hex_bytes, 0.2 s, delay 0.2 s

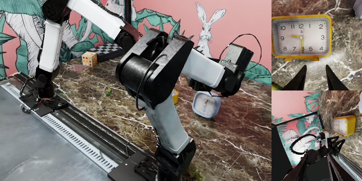R 175 372 765, -41 17 90, -19 95 -27, 48. L 49 523 851, 30 94 17, 44 2 -90, 45. Camera 579, 0 51 86, 100 0 0

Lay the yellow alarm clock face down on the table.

8008008008008008007F57F080886A7F28187FB86D
